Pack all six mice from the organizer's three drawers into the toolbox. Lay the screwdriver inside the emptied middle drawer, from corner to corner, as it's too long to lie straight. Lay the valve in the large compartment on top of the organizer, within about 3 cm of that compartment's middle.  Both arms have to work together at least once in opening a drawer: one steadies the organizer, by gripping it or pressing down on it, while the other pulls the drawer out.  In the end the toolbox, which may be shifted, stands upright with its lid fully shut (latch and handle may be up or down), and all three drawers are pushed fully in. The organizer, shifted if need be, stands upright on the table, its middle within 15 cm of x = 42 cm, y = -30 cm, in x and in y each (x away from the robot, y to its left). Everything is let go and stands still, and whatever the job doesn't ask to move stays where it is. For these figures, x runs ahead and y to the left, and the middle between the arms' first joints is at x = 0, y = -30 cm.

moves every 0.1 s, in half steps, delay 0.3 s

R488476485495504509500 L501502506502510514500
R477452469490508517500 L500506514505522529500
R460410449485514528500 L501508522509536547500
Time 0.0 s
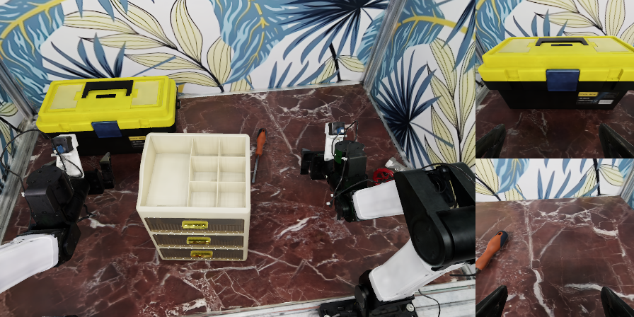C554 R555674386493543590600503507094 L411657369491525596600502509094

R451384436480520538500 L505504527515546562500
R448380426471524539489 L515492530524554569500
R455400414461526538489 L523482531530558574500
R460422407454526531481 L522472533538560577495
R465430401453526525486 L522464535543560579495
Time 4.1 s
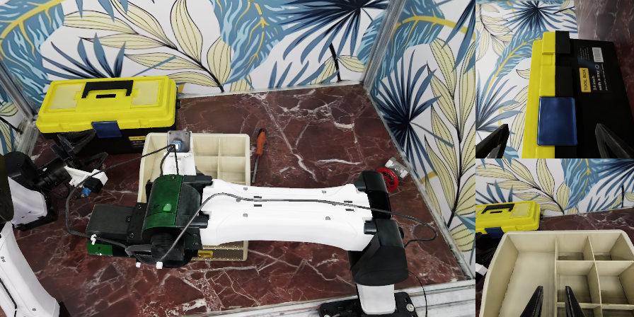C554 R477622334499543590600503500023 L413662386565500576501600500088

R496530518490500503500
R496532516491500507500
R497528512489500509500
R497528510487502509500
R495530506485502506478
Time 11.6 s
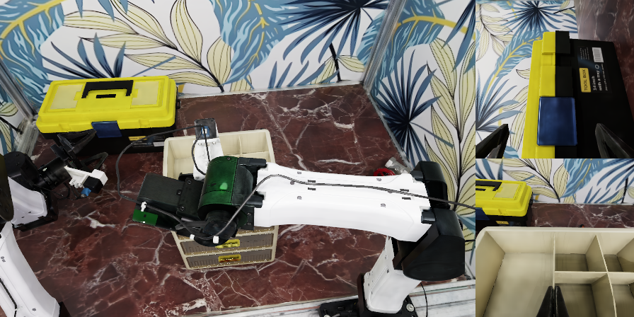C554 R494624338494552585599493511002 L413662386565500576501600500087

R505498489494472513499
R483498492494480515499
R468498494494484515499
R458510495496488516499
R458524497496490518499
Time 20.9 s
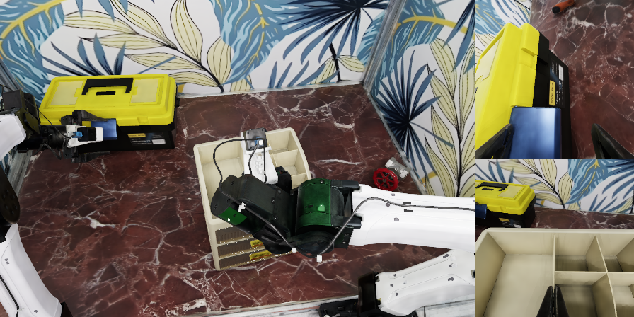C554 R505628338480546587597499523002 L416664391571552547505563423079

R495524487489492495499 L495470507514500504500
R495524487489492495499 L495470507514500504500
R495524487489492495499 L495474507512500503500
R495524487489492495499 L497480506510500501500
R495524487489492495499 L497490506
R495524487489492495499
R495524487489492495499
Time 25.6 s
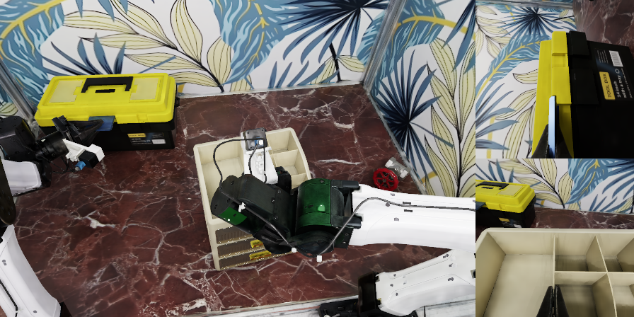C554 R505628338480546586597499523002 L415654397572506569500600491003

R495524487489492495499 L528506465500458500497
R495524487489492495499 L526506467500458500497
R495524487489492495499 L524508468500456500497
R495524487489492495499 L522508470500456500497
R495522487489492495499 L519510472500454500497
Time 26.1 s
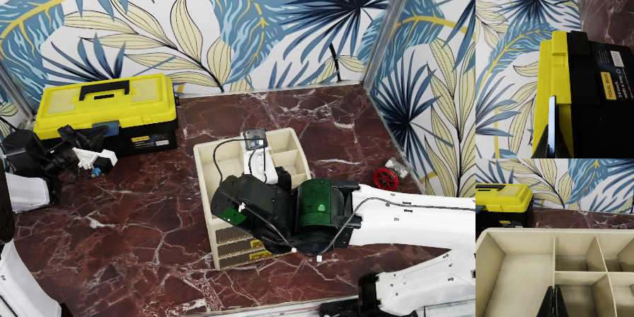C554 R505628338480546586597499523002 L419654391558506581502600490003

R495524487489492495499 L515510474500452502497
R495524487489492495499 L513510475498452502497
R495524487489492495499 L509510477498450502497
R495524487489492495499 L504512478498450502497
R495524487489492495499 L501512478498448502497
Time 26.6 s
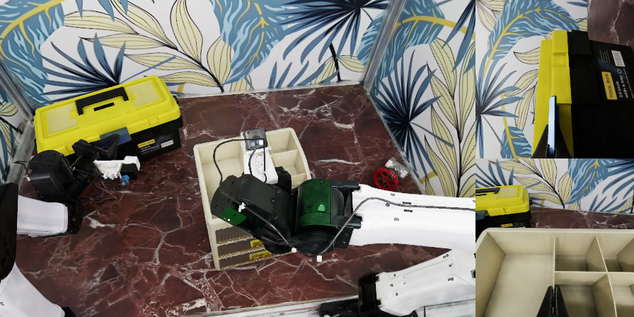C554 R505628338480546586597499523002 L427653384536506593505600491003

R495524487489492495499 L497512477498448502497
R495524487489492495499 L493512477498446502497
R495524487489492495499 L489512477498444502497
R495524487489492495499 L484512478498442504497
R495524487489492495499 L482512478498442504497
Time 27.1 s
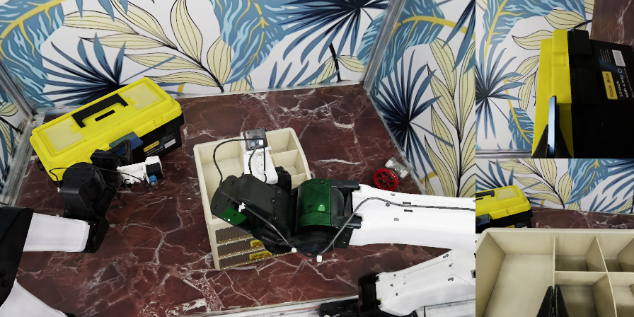C554 R505628338480546586597499523002 L433653379512507599507599493003

R495524487489492495499 L478512477498440504497
R495524487489492495499 L478512481498440504497
R495524487489492495499 L478512483498440504497
R495524487489492495499 L476512483498440504497
R495524487489492495499 L474512481498442504497
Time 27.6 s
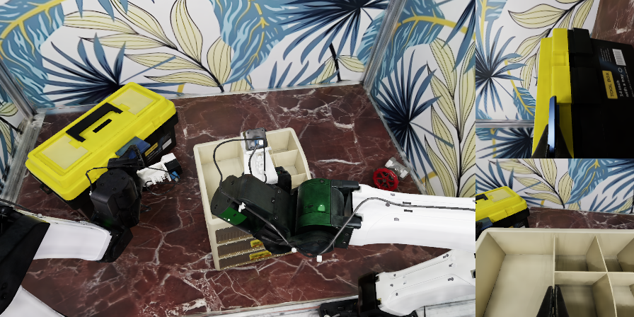C554 R505628338480546586597499523002 L437653375485507599508599494003

R495524487489492495499 L474512479500444504497
R495524487489492495499 L474512481500458504497
R495524487489492495499 L474510485500470504497
R495524487489492495499 L477510489500480502497
R495524487489492495499 L481510492500484502497
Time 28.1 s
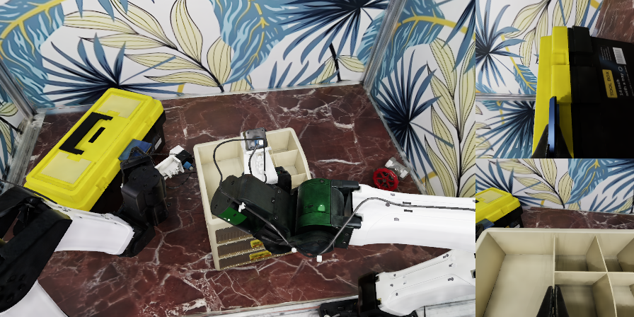C554 R505628338480546586597499523002 L437653372459507591509599496003

R495524487489492495499 L485508494500488502497
R495524487489492495499 L487508494500488502497
R495524487489492495499 L489508495500490502497
R495524487489492495499 L491508495500492502497
R495524487489492495499 L494506497
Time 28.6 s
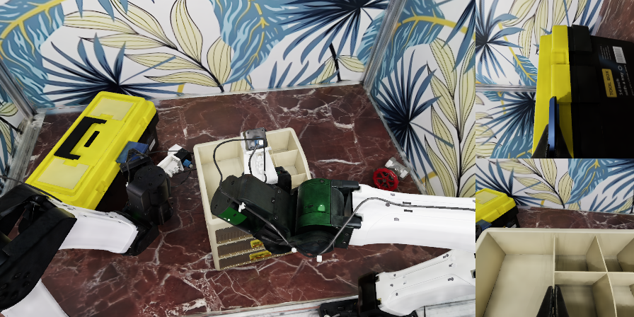C554 R505628338480546586597499523002 L435654371453507588509600497003

R495524487489492495499 L496504498
R495524487489492495499
R495524487489492495499
R495524487489492495499
R495524487489492495499
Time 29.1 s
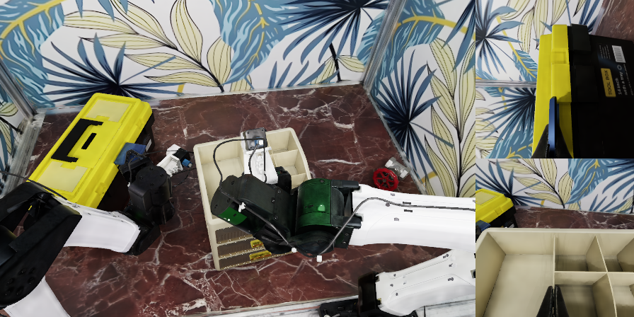C554 R505628338480546586597499523002 L434654371449506586508600498003

R495522487489492495499 L500502500500502500531
R495524487489492495499 L500502500500502500531
R495524487489492495499 L507500505498506502521
R495524487489492495499 L524488515500516502500
R495524487489492495499 L528486517500518500500
R495524487489492495499 L528486517500518500500
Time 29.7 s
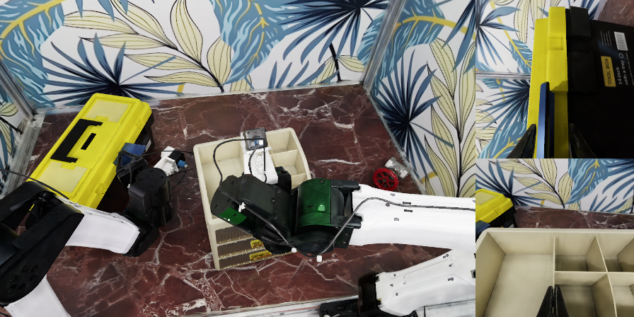C554 R505628338480546586597499523002 L430656368442507581509600498033

R495524487489492495499 L538486516502528500500
R495524487489492495499 L546484517502536500500
R495524487489492495499 L526484515504530498500
R495524487489492495499 L505484513506522497500
R495522487489492495499 L497486508506514497500
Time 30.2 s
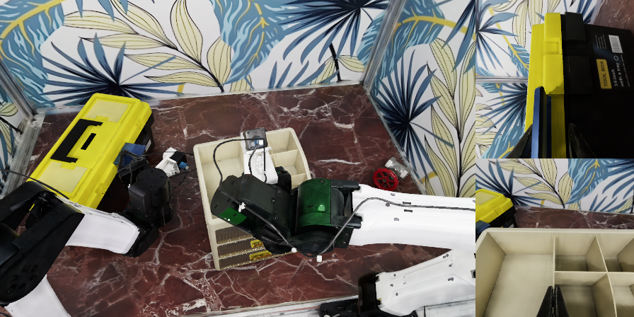C554 R505628338480546586597499523002 L432657370447508585508600495033

R495524487489492495499 L495486506504508496500
R495524487489492495499 L504486500504508496466
R495524487489492495499 L504486498504506498466
R495524487489492495499 L502490498504506498487
R495524487489492495499 L502496498
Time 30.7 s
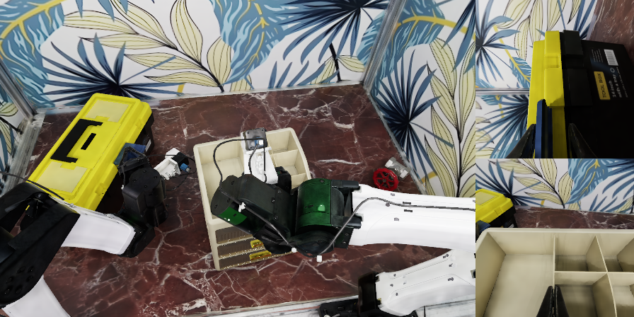C554 R505628338480546586597499523002 L434656372456508589507600495023

R495524487489492495499 L502496498
R495524487489492495499 L504496500
R495524487489492495499 L504496500
R495524487489492495499 L504496502
R495524487489492495499 L504496502
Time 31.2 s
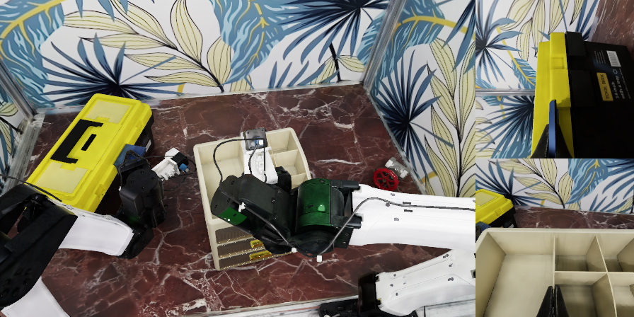C554 R505628338480546586597499523002 L434655372457507590507600496004

R495524487489492495499 L504496502
R495524487489492495499 L504496502
R495522487489492495499 L504496502
R495524487489492495499 L504496502
R495524487489492495499 L504496502
R495524487489492495499 L504496502
R495524487489492495499 L504496502
R495524487489492495499 L504496502
R495524487489492495499 L504496502
R495522487489492495499 L504498500
R495524487489492495499 L498472502498500484496
R495524487489492495499 L491446505493500469496
R495524487489492495499 L481420508488500450497
R495524487489492495499 L473410511482498444497
R495524487489492495499 L464412512479498437497
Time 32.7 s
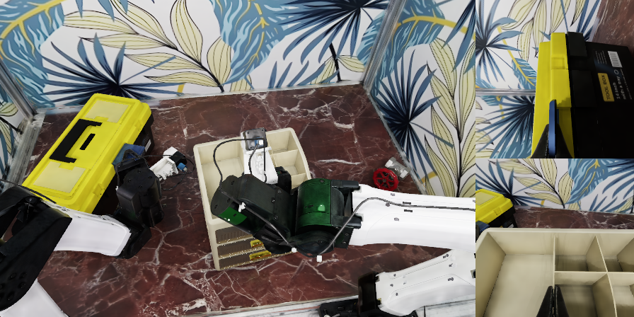C554 R505628338480546586597499523002 L433653372458508590511599496004

R495524487489492495499 L454414511477496435497
R495524487489492495499 L443420510477496433497
R495524487489492495499 L437422509479496435497
R495524487489492495499 L429426508479496435497
R495524487489492495499 L429432508479498435497
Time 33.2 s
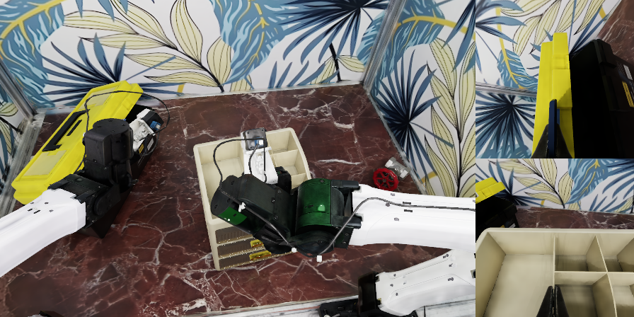C554 R505628338480546586597499523002 L427636375467532589547587486003

R495524487489492495499 L426444510481498435497
R495522487489492495499 L424452515481496439497
R495524487489492495499 L428464516482496444497
R495524487489492495499 L434472515484496450497
R495524487489492495499 L440478513485498452497
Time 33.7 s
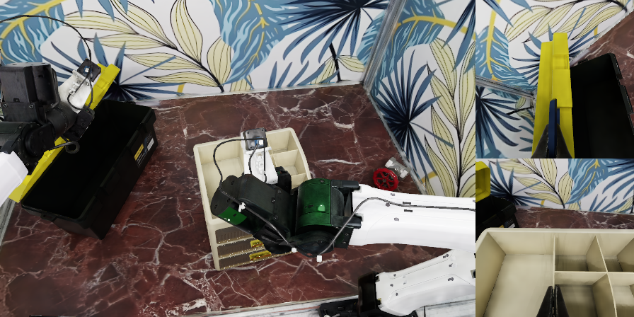C554 R505628338480546586597499523002 L412622378486553584579557477003

R495524487489492495499 L444482514487498452497
R495524487489492495499 L442486514485498452497
R495524487489492495499 L442490514486500450497
R495524487489492495499 L444494514486502450497
R495524487489492495499 L448496512488502450497
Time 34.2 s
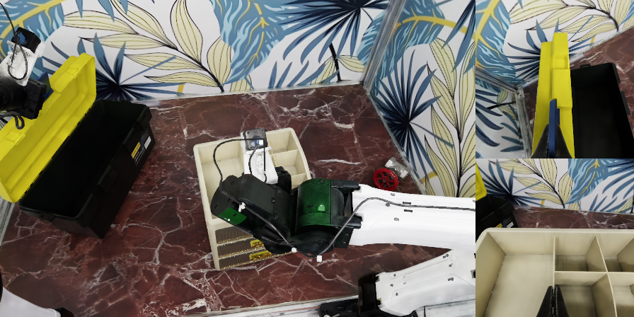C554 R505628338480546586597499523002 L396617382502562578593528476003

R495524487489492495499 L456500511489504454497
R495524487489492495499 L467500508489504458497
R495524487489492495499 L488500503491504469497
R495524487489492495499 L506498499494504479497
R495522487489492495499 L517496494497504488497
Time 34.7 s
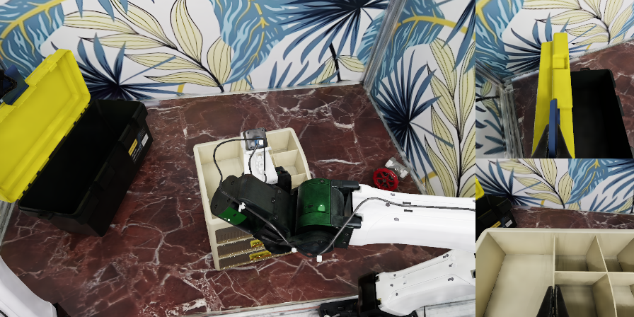C554 R505628338480546586597499523002 L382617386518565574597500477003

R495524487489492495499 L517496494497504490497
R495524487489492495499 L517496494497504490497
R495524487489492495499 L517496494497504490497
R495524487489492495499 L515496494497504492497
R495524487489492495499 L508500497499504494497
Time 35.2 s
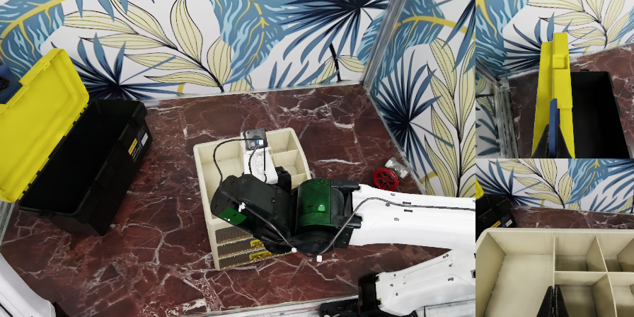C554 R505628338480546586597499523002 L379618386522565573597493478003

R495524487489492495499
R495524487489492495499 L498504502
R495524487489492495499 L498502504
R495524487489492495499 L498502504
R495524487489492495499 L498502502
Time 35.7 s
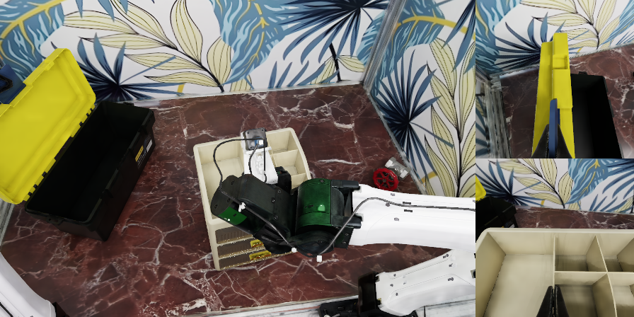C554 R505628338480546586597499523002 L381617385526565572596487476003

R495524487489492495499
R495524487489492495499
R495524487489492495499
R495524487489492495499
R495524487489492495499
R495510487489492495499 L498502502500500502525
R495498487489492495499 L498502502500500502525
R495486487489492495499 L491492491500498504518
R498474486489490495499 L480486478495494507500
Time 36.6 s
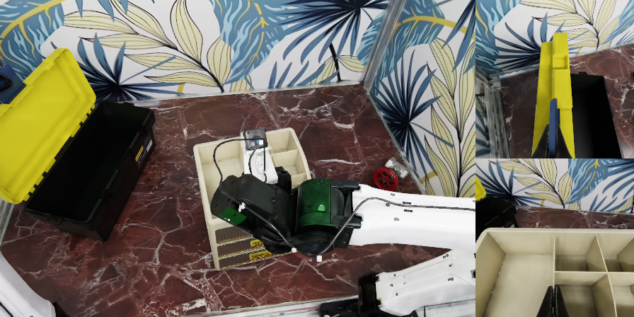C554 R505628338480546586597499523002 L381617386527564572596487476006

R502466486491490495499 L478476465493494507500
R505454489493492495499 L475476457489494505500
R507442491498494498499 L472482448493494507500
R511430493 L470492446497494512500
R515422496506498503499 L476500449499494512500
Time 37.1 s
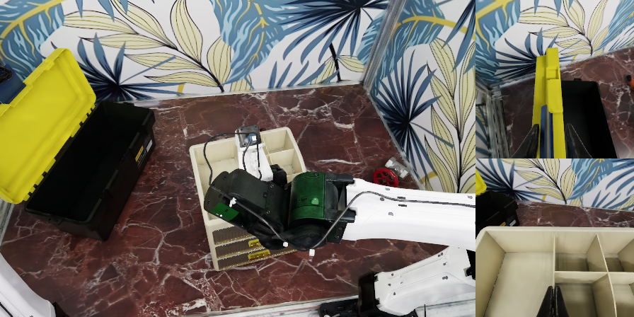C554 R503628338480551584597498525002 L382608385529559576595490472027

R516410500509500505499 L481486452502494514500
R520412504513502508499 L488482464504494515500
R523416507515504510499 L490490479501494512500
R525418511519506512499 L487508488495494507500
R525418511521508512499 L485516492493492507500
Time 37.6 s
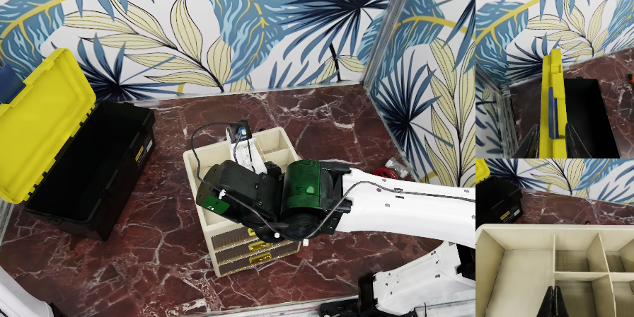C554 R501627335479559578595495530002 L378603377526556578596495472027

R525418511521508512499 L485518492491492505500
R525418513521508512499 L485518492491492505500
R522420515521508512499 L485516492491492505500
R522422519522510515499 L487514492491492505500
R520426522524514517499 L491512493494494503500
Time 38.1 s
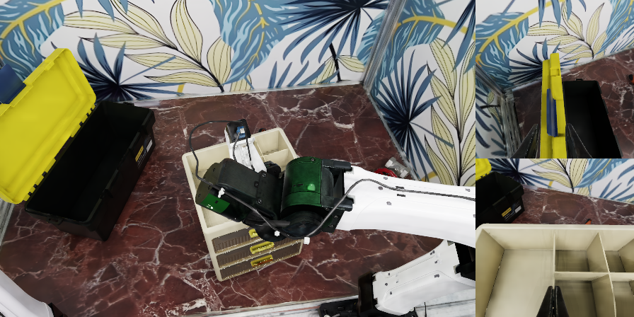C554 R501626334478561576595494532002 L379601376526555580596497471027

R515430526524516521499 L495510493494496501500
R509436527524516521499 L499506494
R503446529522518521499 L500498496
R501456528522518517499 L502496498
R501464526521516512499 L502494500
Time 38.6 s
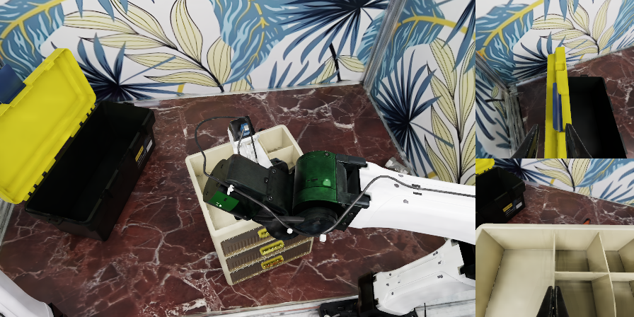C554 R503622333476562575593493535002 L377603375521558578597499475027

R501472524517516510499 L502492500
R504478519515512508499 L502492500
R504484515511510505499 L502492500
R503490510508508503499 L502494500
R503496506504506500499 L502496500
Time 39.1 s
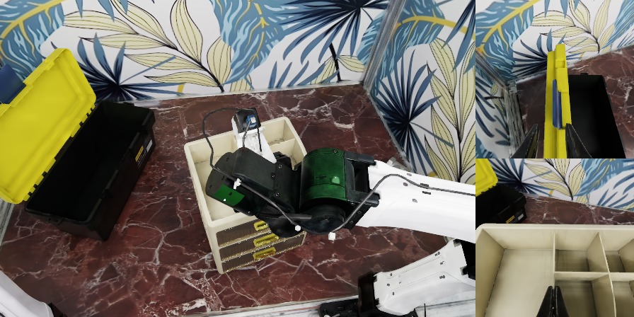C554 R503618335476557579595496532002 L377604375521559578597498475027

R504500504
hold
hold
R487502509502496496499
R474502515502492496499
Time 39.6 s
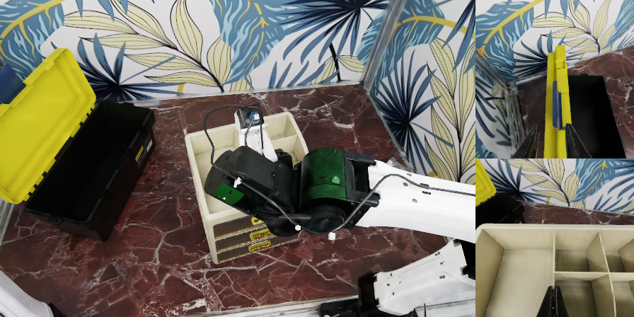C554 R503617336477553582596498528002 L377603375521559578597499475027

R451502523502484498499
R432504530500480498499
R416506531498472500499
R402506527494466501499
R397500522493460505499
R391490522493458509499
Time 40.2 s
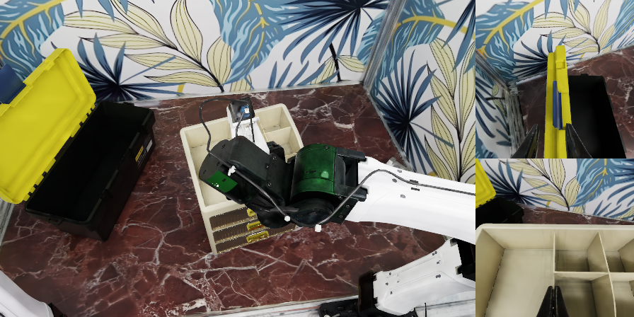C554 R500617341478551583595494529002 L377603375521559578597499475027

R389484522494456513499
R389480522496456514499
R395478516496458516499
R402474511498458516499
R411470506498460518499
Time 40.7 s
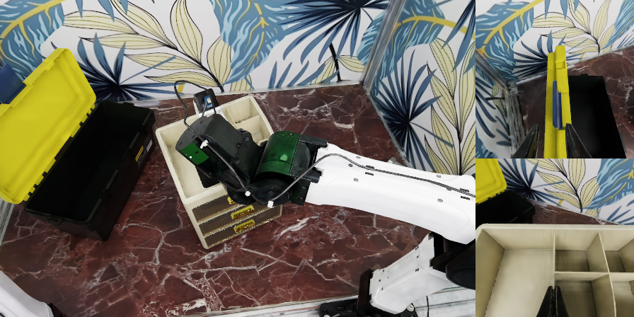C554 R486621349470555578590490541002 L377603375521559578597499475027

R415466502498462518499
R428462496498466520499
R439460491499470522499
R449474486499474522499
R453490485499476522499
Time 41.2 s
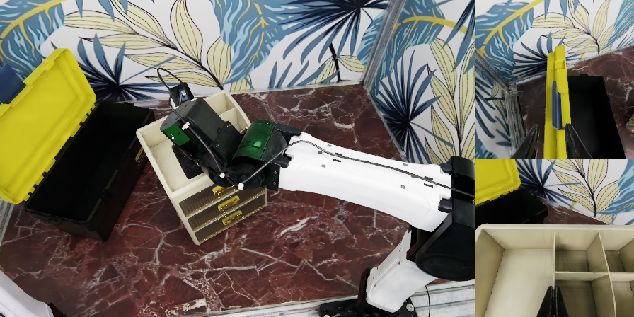C554 R478623353465557574586489549002 L377603375521558578597499475027

R455504485499476522499
R457520485499476522499
R462524484498476520499
R464516482498476520499
R464522478496476516499
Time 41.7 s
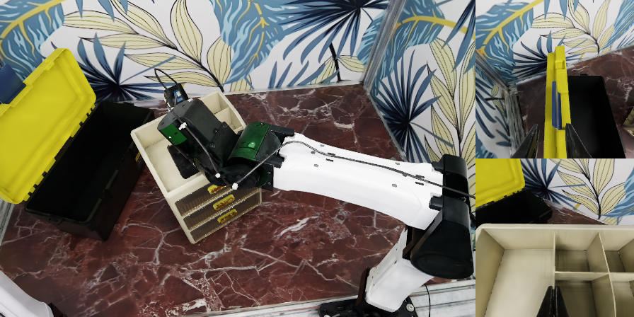C554 R476625354463557574585489551002 L377603375521558578597499475027

R465528476494476513499
R467534476493476511499
R467540476491476509499
R469540474489476507499
R469546472489476505499
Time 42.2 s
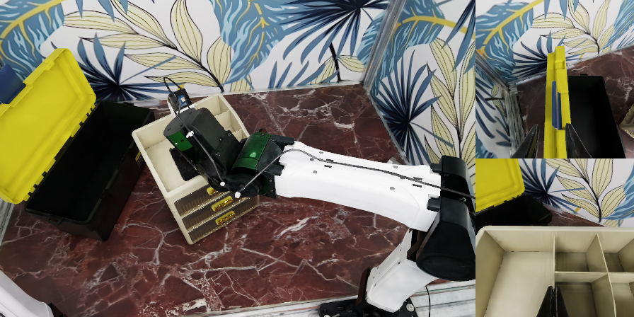C554 R475626356461552576586492550002 L377603375521558578597499475027

R469550472487474505499
R471554471488474503499
R471554469486474500499
R472552467486474498499
R472552467484472498499
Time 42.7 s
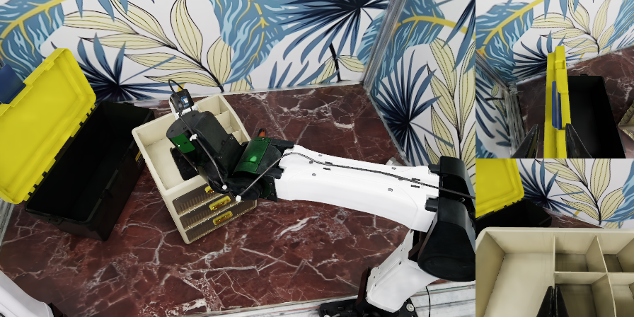C554 R475627357460549577587494549002 L377603375521558578597499475027

R472552467484472498499
R472552467484472498499
R472552467484472498499
R470552466484472496499
R470550464485472494499
R468550464483474494499
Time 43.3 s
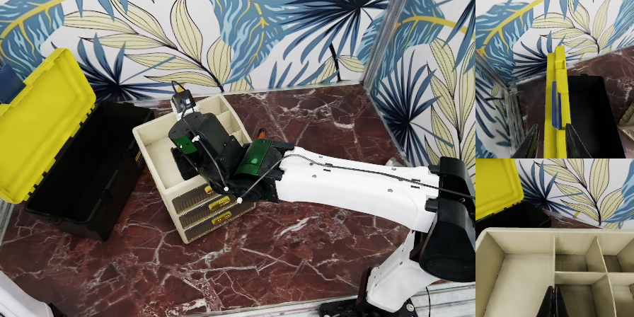C554 R475627357459547578587495549002 L377603375521558578597499475027

R472548465483474492499
R474548465481476492499
R478546467483478490499
R480546467483478490499
R481544470483480490499
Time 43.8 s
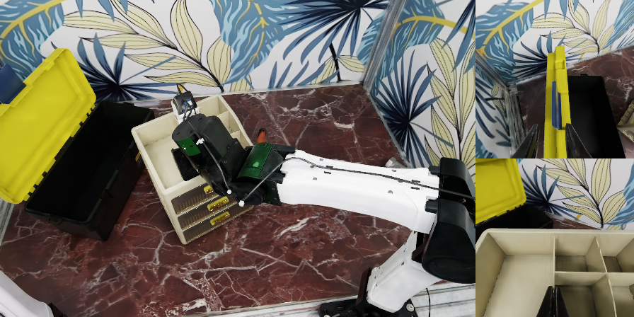C554 R475627357457545578587497550002 L377603375521558578597499475027

R483544472485482490499
R487542474485484490499
R491542477487486488499
R492540479487488488499
R496540481489490487499
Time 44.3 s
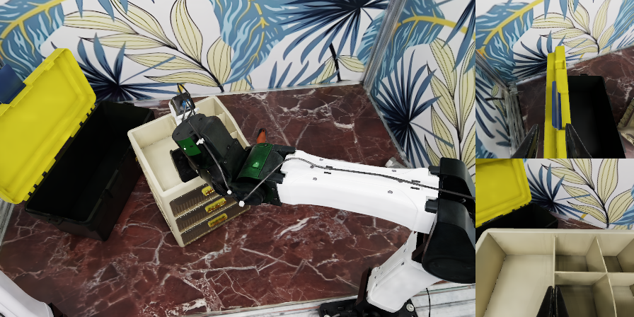C554 R473628356453546576585499553002 L377603375521558578597499475027

R496538481489490487499
R496536483489490489499
R496536483491492489499
R498534484491492489499
R498534486491492489499
R500534486491494489499
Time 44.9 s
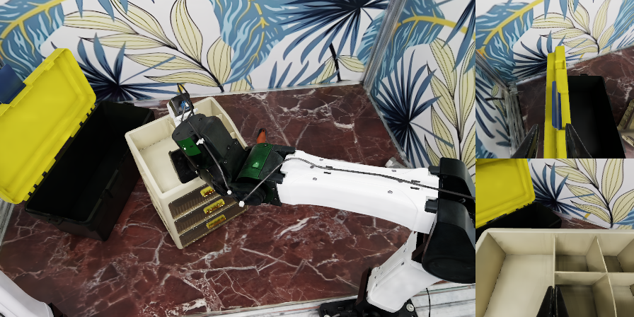C554 R472628355451546574583500555002 L377603375521558578597499475027

R499534488491494489499
R501532488491496489499
R501532488491496489499
R503532490491496489499
R503532490493498491499
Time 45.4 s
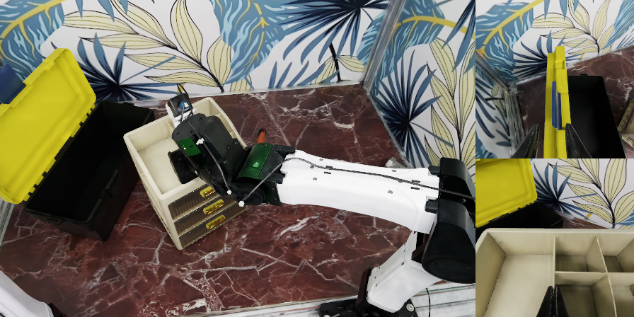C554 R472628355451547573583500556002 L377603375521558578597499475027

R505532493493498491499
R505532493493498491499
R505532493493498491499
R505532493493498491499
R505532493493498491499
R505532493493498491499
R503532492493498491519 L524504485503502512500
R503532492493498491519 L550506467503504525500
R509512489495500493513 L583512445505508541500
R525498493497508492500 L602508437510512557500
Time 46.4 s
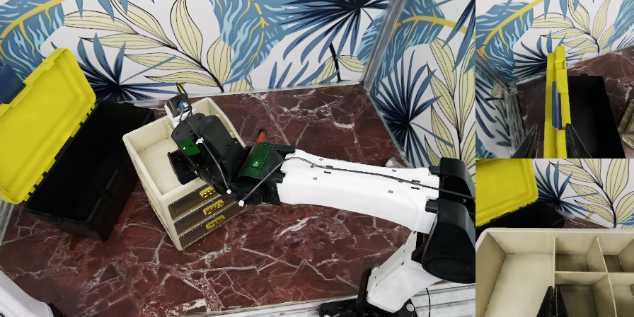C554 R471628354450548572582500557004 L377603375521558578597499474027

R532480486497508492500 L606518434513516566500
R538460480499510494500 L602526435514518570500
R546434485497500494500 L598534439518520571500
R555410494497490492500 L595536442520524569500
R558396535495472493495 L595536444527528563500
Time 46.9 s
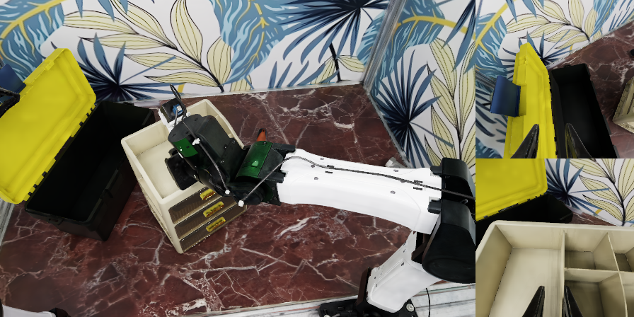C554 R470629350447553567577498563020 L401604360517558579590524463027

R560382573496458498495 L595532446531532560500
R551378615501448512490 L598534449536536554500
R536378643511442525492 L602532451540538551500
R521386647523436545489 L605534458545540543505
R514390643534432558494 L607534460550540538505
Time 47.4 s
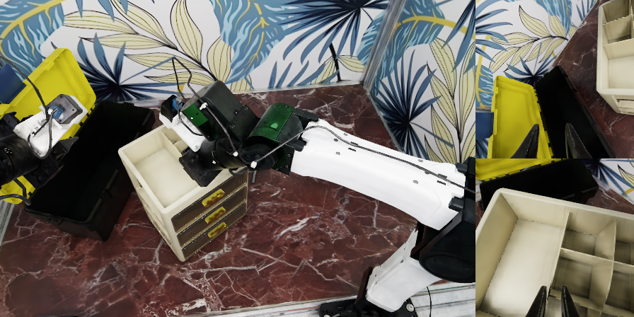C554 R477627346444574537557502582014 L430609343522550584560561448027

R513404634549440566500 L606536470553532530500
R515422637559450569500 L607536476556528524500
R510434608563464562500 L596536491556514519500
R508448606571480552500 L584534502555504510500
R509452602571500534500 L576540519555488508500
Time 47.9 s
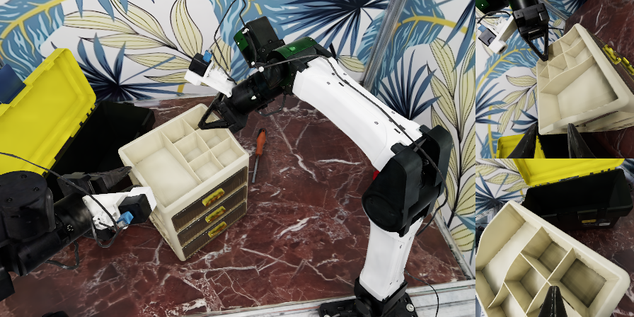C554 R482624363418556487506531595000 L461619325552533579517586453032

R511460594564512519500 L575550531555480508500
R511464594559522509500 L565560544555468510500
R514466592556526504500 L554558553553460508500
R514466592554528502500 L533526550548458499500
R516468592552530500500 L517500542541462491500
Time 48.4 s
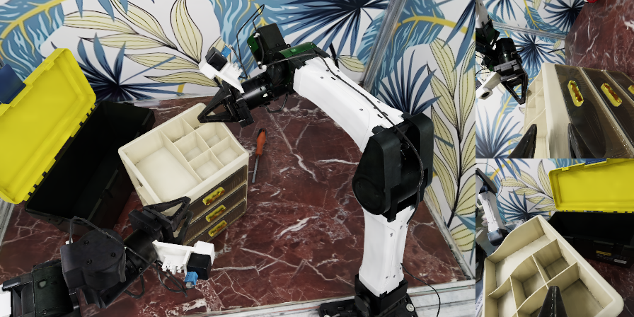C554 R481622365410536474482524595000 L480634324556520581501597476032

R512468586550528500500 L495466530531470479500
R506468573546524499500 L482460518520478480500
R500468556542518499500 L477468509512484483500
R497466544536516500500 L481490506505488493500
R496468536530512501500 L483504504502490498500
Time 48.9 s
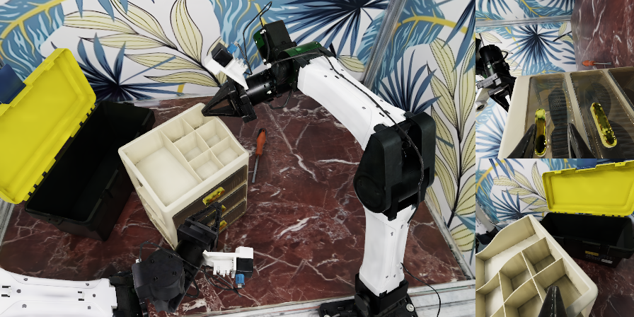C554 R483622370409536480486518597000 L489645331542506591493600497032

R497474526524510501500 L486512502500492502500
R498480520518506502500 L490514501500494502500
R499488512512504501500 L494516499
R497496506 L498512500
L498506500
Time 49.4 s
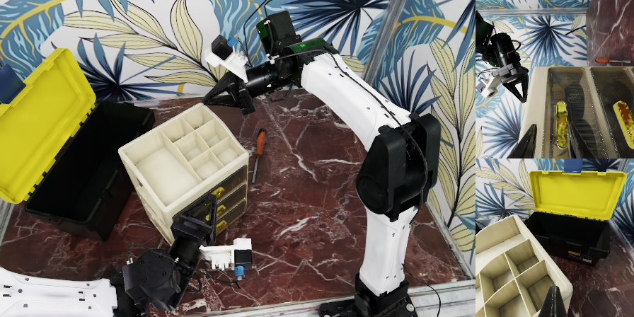C554 R483619376408539491492505600000 L487641332538499593500600501032

hold
R498502496
R500502496
R500502496
R500502496
